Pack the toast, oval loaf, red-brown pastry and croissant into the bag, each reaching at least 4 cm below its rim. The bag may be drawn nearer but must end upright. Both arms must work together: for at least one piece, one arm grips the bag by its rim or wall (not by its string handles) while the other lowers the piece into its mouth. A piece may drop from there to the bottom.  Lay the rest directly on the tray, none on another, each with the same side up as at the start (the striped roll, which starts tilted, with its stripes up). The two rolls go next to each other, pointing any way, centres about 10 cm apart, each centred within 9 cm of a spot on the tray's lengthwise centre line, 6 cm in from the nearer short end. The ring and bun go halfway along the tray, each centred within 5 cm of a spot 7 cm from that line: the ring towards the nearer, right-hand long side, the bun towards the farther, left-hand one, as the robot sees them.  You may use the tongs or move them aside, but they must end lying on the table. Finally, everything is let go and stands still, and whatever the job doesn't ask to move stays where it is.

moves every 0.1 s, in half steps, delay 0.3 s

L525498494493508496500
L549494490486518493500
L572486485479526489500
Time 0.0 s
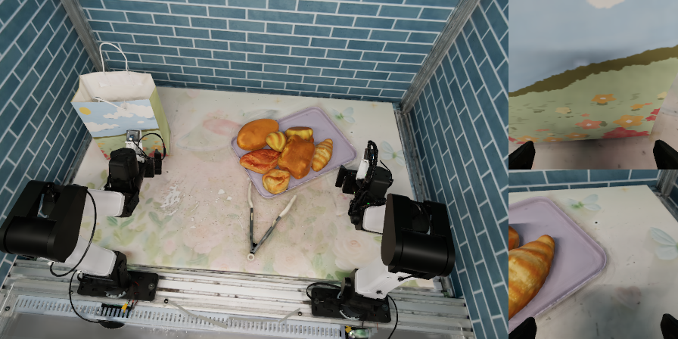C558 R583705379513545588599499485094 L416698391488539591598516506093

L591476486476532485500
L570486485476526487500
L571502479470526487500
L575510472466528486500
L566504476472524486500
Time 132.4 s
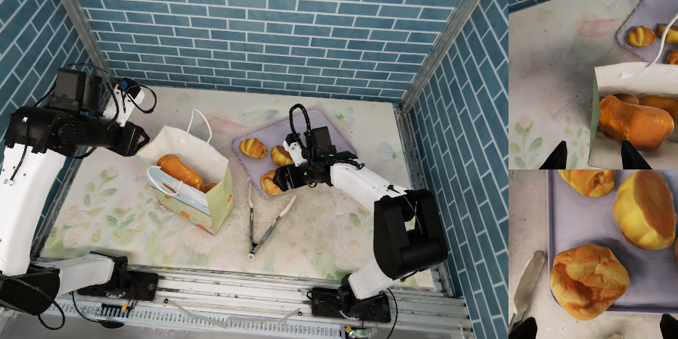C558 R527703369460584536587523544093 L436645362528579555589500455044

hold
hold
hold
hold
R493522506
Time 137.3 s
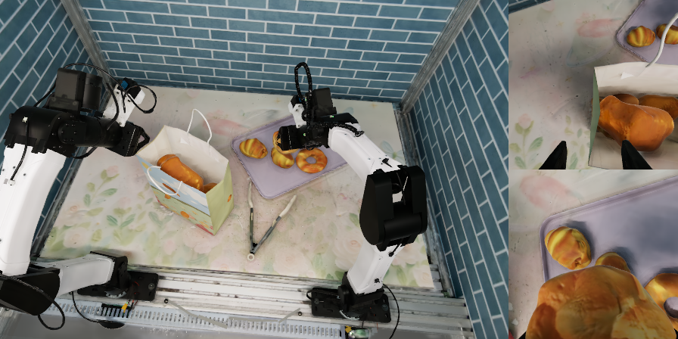C558 R528690395465582545593524529077 L436645362528579555589500455044

R511526555498512499500
R509536574500512498500
R513534553498510499500
R513534553498510499500
R511528561500512500500
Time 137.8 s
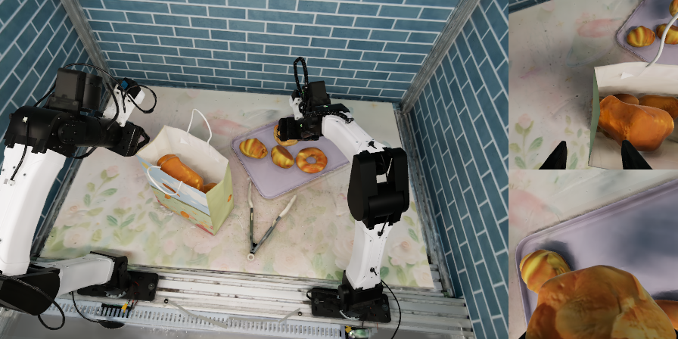C558 R529696408468584545595524523077 L436645362528579555589500455044

R509522564502510500500
R511534553500510498500
R510540543498510499500
R509528531500508498500
R509530520
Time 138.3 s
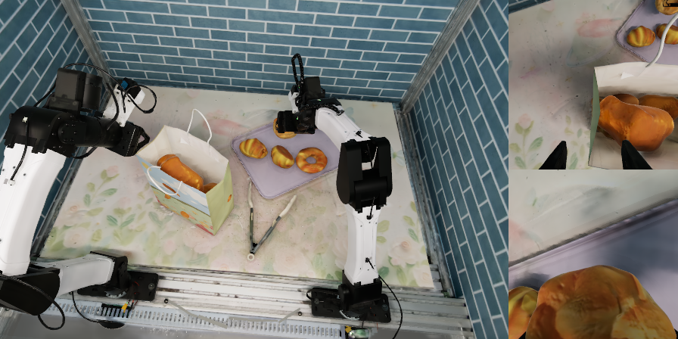C558 R530704419471584546596523517077 L436645362528579555589500455044

R510528514
R508526517
R509522512
R508522508
R508520506
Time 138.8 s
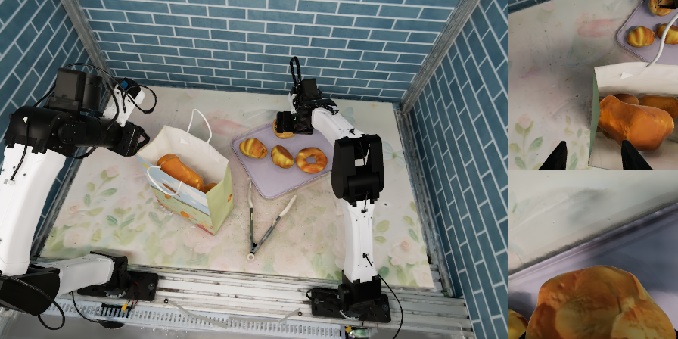C558 R530710423473584546596523515076 L436645362528579555589500455044

R507524504
R508532500
R509540496
R509540496
R509532496
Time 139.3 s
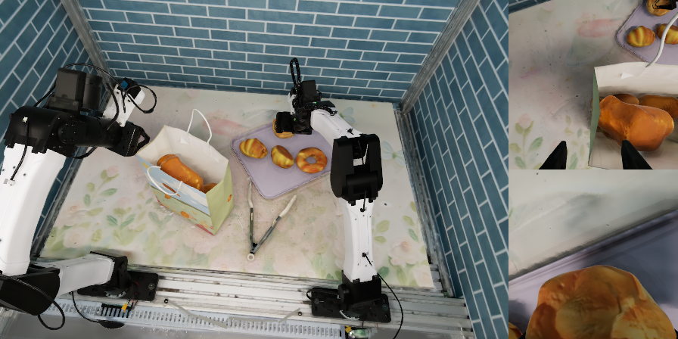C558 R530711425472583548596523515076 L436645362528579555589500455044

R509524496
R509520496
R509520496
R509520494
R509518494
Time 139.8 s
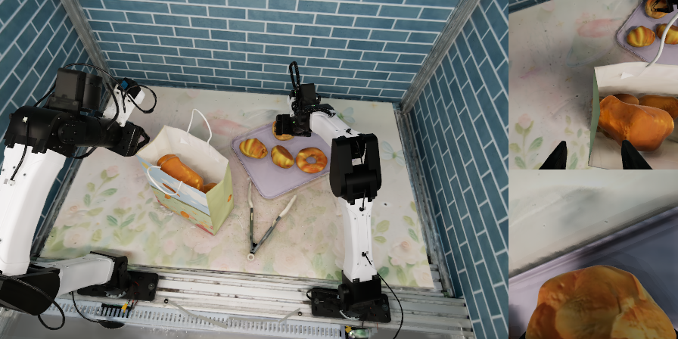C558 R530714425473583548596523515076 L436645362528579555589500455044

R505512497
R502506500
hold
hold
hold
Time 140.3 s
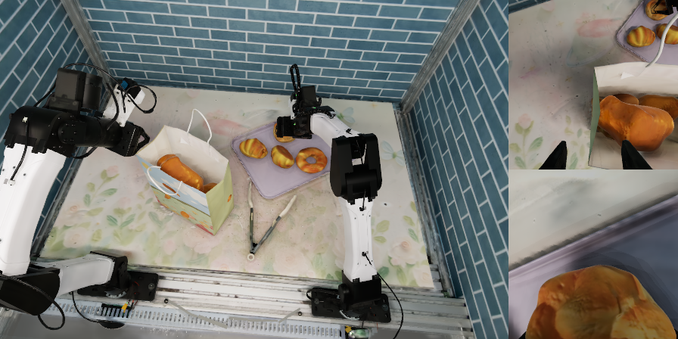C558 R531716424474584547596523514076 L436645362528579555589500455044

R500498500500500500518
R500498498500500500518
R500498500500500500512
hold
hold
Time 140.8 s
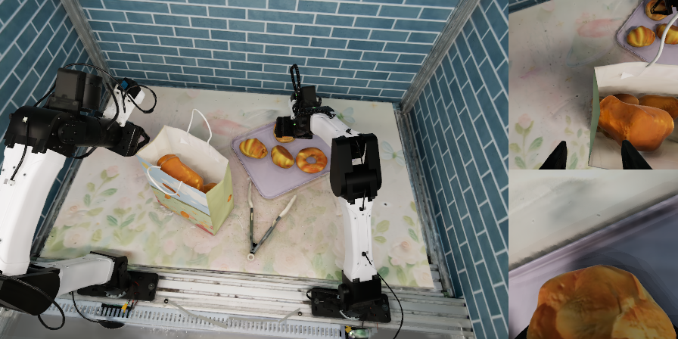C558 R531716424474584547596522514093 L436645362528579555589500455044

hold
R505478495
R509460487
R518432481
R525404474
R526382455
R525370441
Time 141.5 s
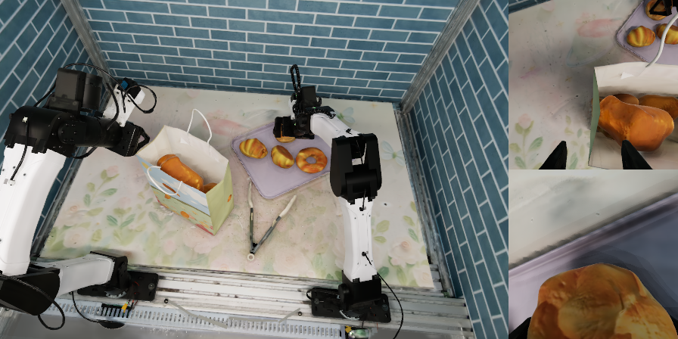C558 R532717423474585546597522513093 L436645362528579555589500455044

R520380421
R516396412
R513416415
R510428422
R506448449
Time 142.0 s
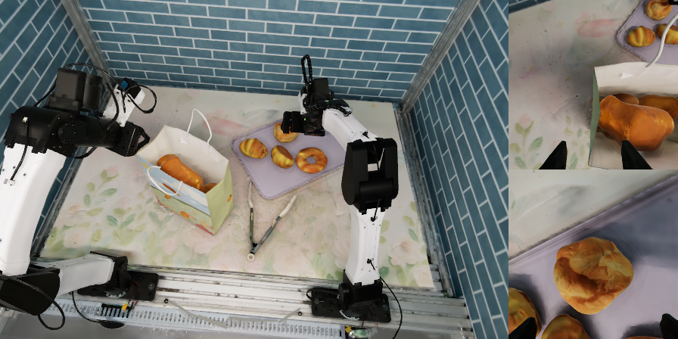C558 R538699413475584547597522511093 L436645362528579555589500455044

R503464468
R500476484
R499482486
R499480486
R499480488
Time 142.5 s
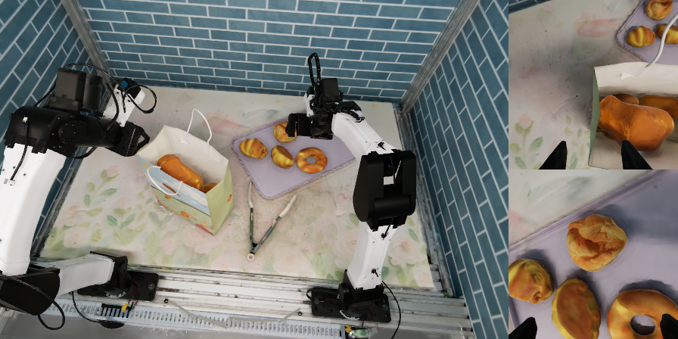C558 R539692406475584547597522511093 L436645362528579555589500455044

R498480492
R499486496
R498496499
hold
hold
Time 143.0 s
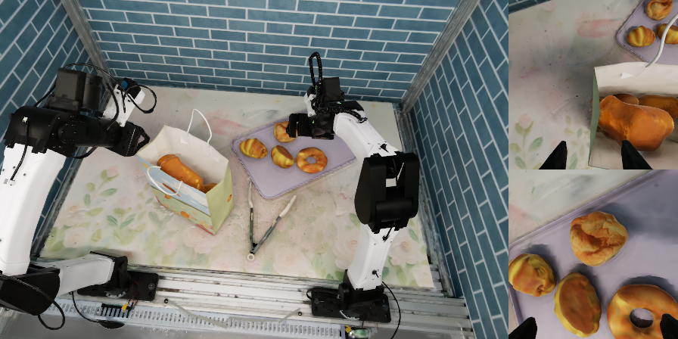C558 R539690404474584547596522514093 L436645362528579555589500455044

hold
hold
hold
hold
hold
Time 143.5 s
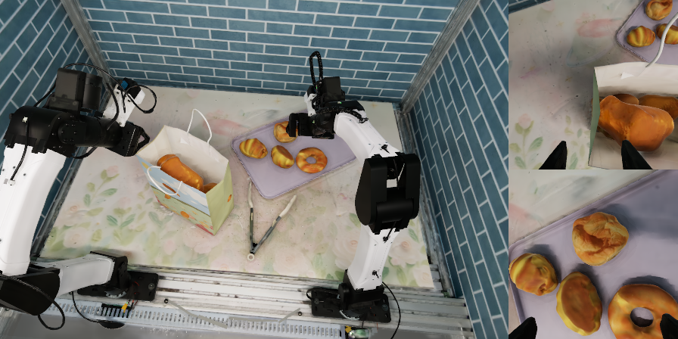C558 R539689404473584547596523514093 L436645362528579555589500455044

hold
hold
hold
hold
hold
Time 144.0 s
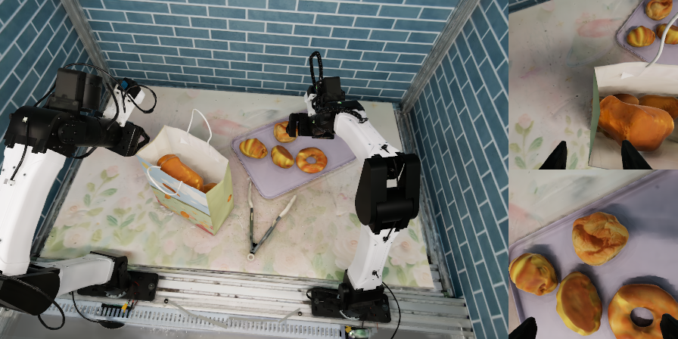C558 R539689404473584547596523514093 L436645362528579555589500455044

hold
hold
hold
hold
hold
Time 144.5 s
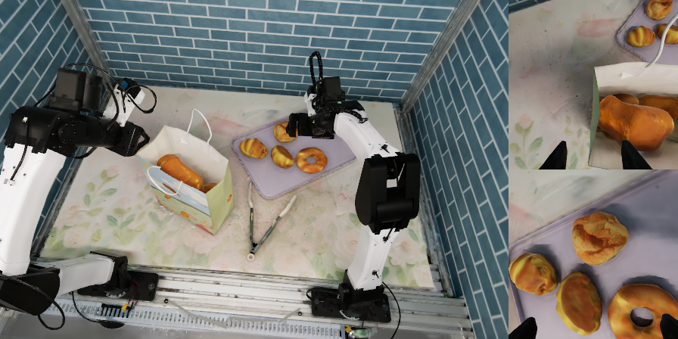C558 R539689404473584547596523514093 L436645362528579555589500455044

done
